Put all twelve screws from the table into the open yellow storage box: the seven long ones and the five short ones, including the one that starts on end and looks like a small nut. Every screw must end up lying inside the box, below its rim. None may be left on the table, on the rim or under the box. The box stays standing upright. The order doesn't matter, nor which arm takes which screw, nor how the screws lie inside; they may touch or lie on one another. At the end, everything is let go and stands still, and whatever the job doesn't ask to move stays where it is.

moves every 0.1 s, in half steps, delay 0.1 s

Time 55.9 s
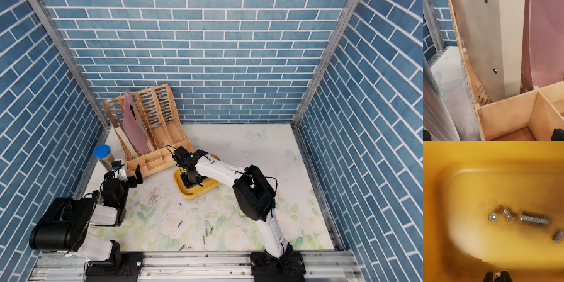C551 R481710362491598520587498550008 L406694373488520597599502512093

R484560548504510505500
R483540536504508505500
R482522524504504505500
R485480504504506505514
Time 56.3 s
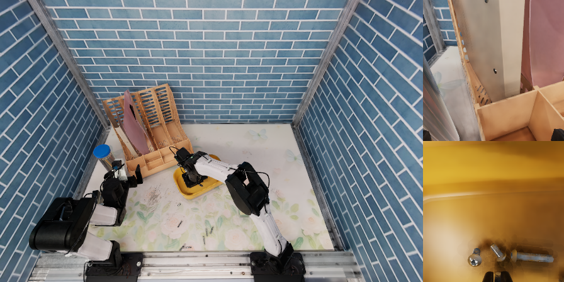C551 R481719367492598520589498546008 L406694373488520597599502512093

R489448491504510505514
R497414466504512505510
R501380446505514505500
R506368417505514505500
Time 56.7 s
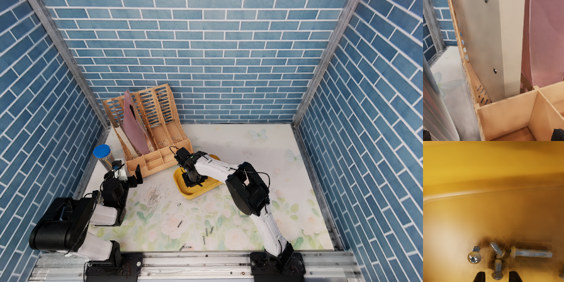C551 R481716365492598520591499542021 L406694373488520597599502512093

R517384398504514501500
R529432390499516496500
R535470395498516492500
R534490407498516492500
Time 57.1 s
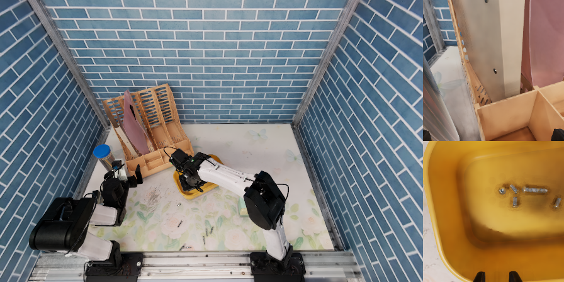C551 R481699351489597523592502539021 L406694373488520597599502512093

R530500415501516496500
R525502418504516499500
R522502423504514501500
R515508427507514502500
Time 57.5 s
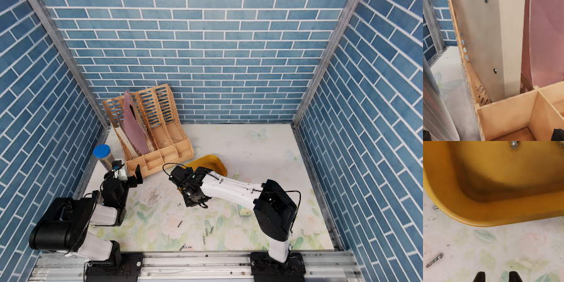C551 R487701335494598520594498534021 L406694373488520597599502512093

R512514430507516504500
R512520432507516504500
R511524435507516504500
R509526437508516506500
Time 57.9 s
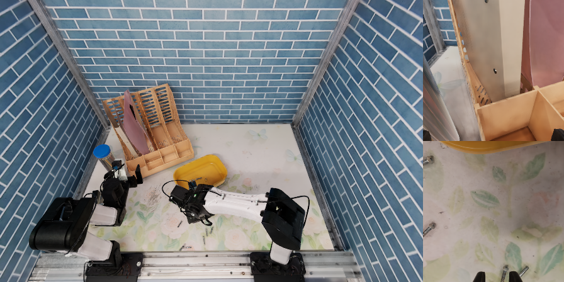C551 R490706322496598520595497530021 L406694373488520597599502512093

R508526440508516506500
R507524444508516506500
R503518453508516506500
R502514464508516506500
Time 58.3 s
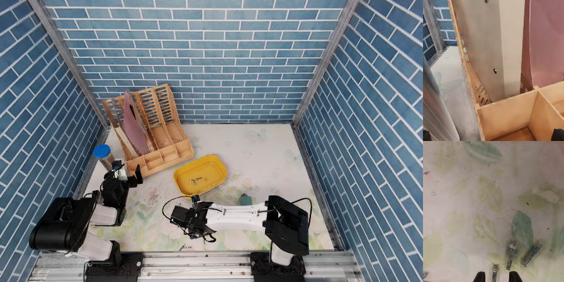C551 R492712310497598521596497526021 L406694373488520597599502512093

R501508473508514506500
R502504479508512506500
R501500483508512506500
R503498487507510504500
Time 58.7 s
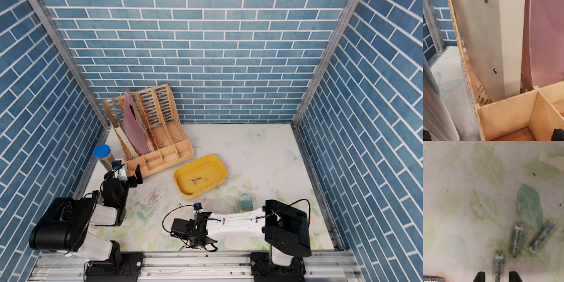C551 R493715304497598522598498521021 L406694373488520597599502512093

R501498489507510502500
R502498491507508502500
R503498489507508502500
R507500488506506500500
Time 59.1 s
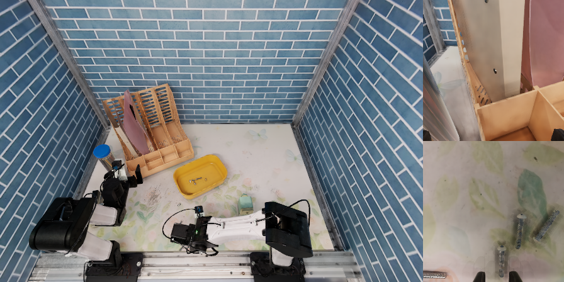C551 R493716302497597522598500518021 L406694373488520597599502512093

R506498492506506500500
R504496499506504500500
R503494503506502500500
R503494503506502500500
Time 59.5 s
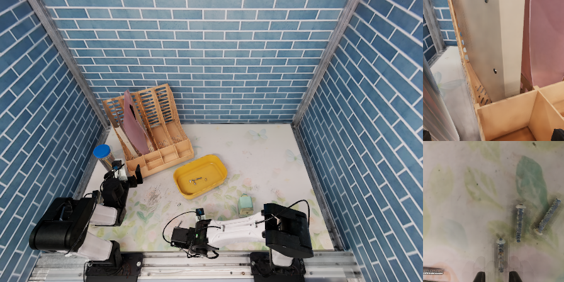C551 R493717300497597522599500516021 L406694373488520597599502512093

R503494503506500500500
R503494503508500500500
R503492503506500500500
R501492504
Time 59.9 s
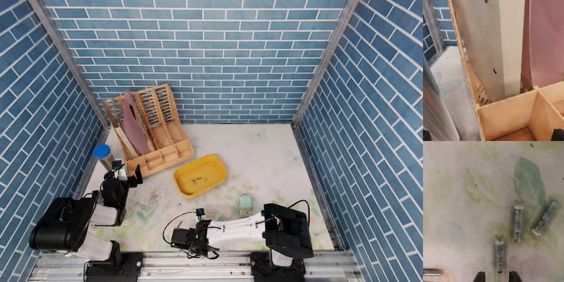C551 R494717300497597524599500515021 L406694373488520597599502512093

R503496503
hold
hold
hold
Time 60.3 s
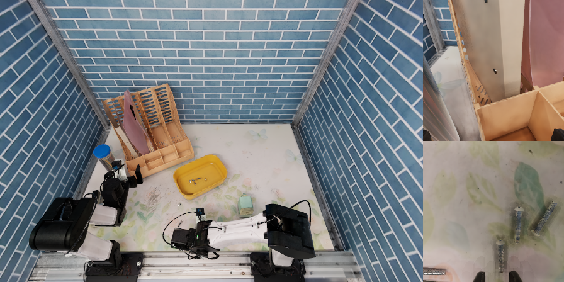C551 R493716301496597526599500515021 L406694373488520597599502512093

hold
R506512498
R508522500
R505526503
R495524505
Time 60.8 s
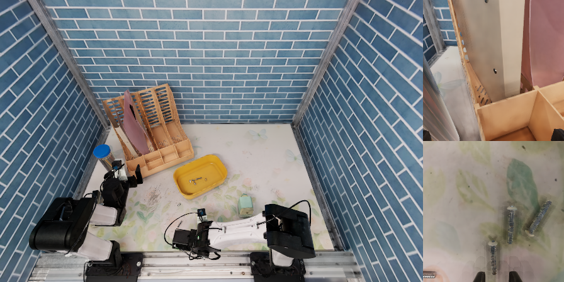C551 R495718300498597525599498515021 L406694373488520597599502512093

R488522508
R488524508
R493528506
R497530505
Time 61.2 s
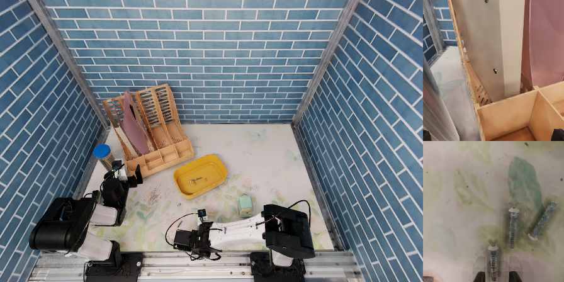C551 R495720301496597526599500515021 L406694373488520597599502512093

R497526505
R497520503
R495516504
R497516503
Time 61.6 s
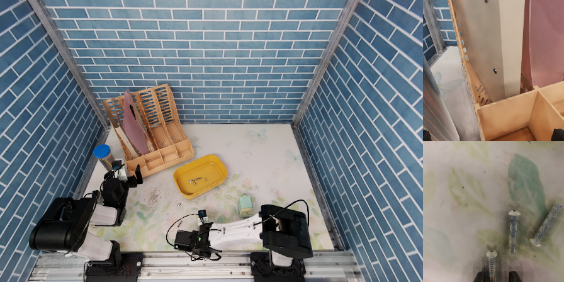C551 R495721301496597526599500515021 L406694373488520597599502512093

R497514503499498498484
R497514503499498496484
R497494505499498496493
R497476505
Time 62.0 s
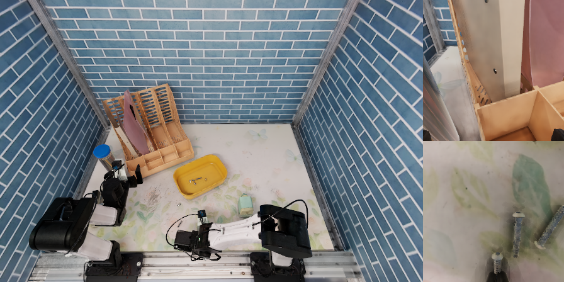C551 R495722301495597526599501515004 L406694373488520597599502512093

R498442507
R496412507
R494378516
R501354525
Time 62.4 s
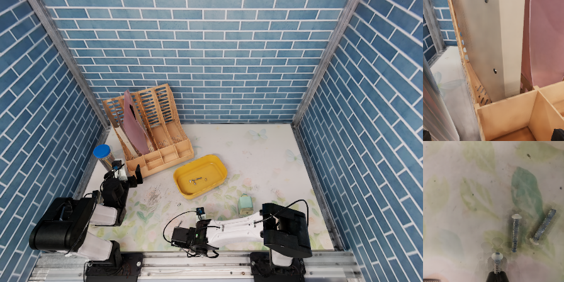C551 R493716302497597526599499515004 L406694373488520597599502512093

R507390519
R519436507
R526478495498496492500
R519488495498496494500
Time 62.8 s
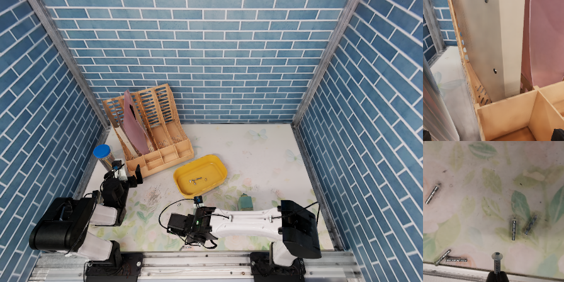C551 R492701306496596526599501514004 L406694373488520597599502512093

R509486495
R505486496
R503486497
R499486498
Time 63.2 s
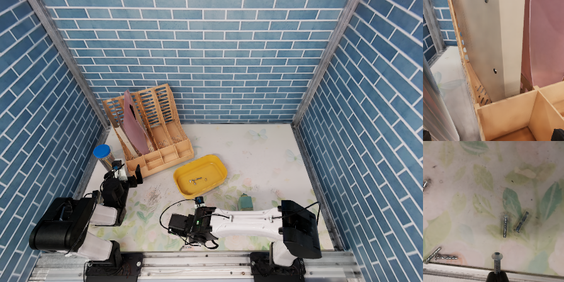C551 R494701306498597526599498516004 L406694373488520597599502512093

R498490499
R496494499
R494498500
R494498500
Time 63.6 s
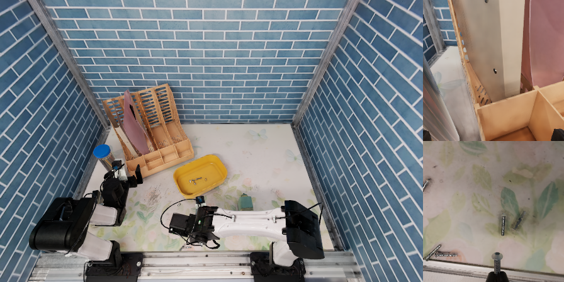C551 R494700306498597526599498516004 L406694373488520597599502512093

R494498500
R494498500
R496498499
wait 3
R497496528
R498492559
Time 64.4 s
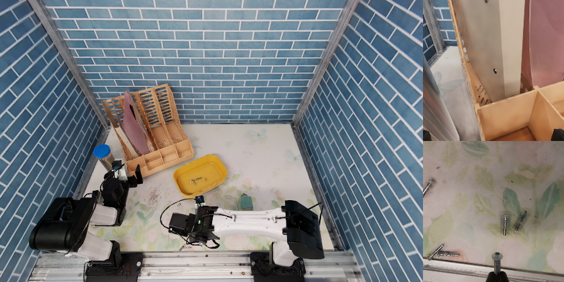C551 R494699306497597526599499516004 L406694373488520597599502512093

R497492557
R498496565
R494500566499492496500
R494500581499492496500
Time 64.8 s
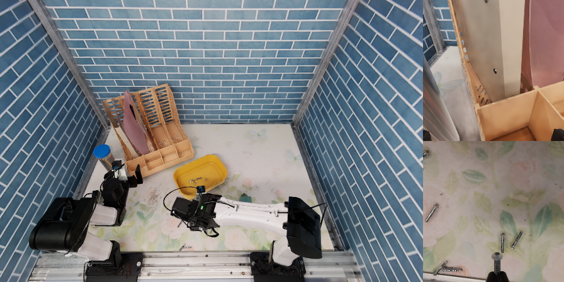C551 R494696315495596526599501514004 L406694373488520597599502512093

R495504562499494496500
R494506560499492496500
R491508565497490497500
R490506582497492497500
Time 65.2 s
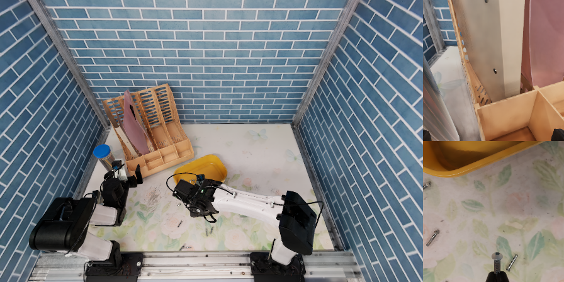C551 R493695327496596526599500515004 L406694373488520597599502512093

R495508564497494497500
R494512560499492496500
R493516562497492497500
R492518581498492499500
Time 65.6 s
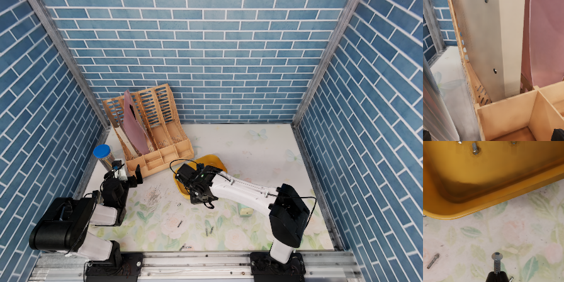C551 R493694338496597526599500516004 L406694373488520597599502512093

R497518563
R496524561498494499500
R491530565498494499500
R486534583498494499500
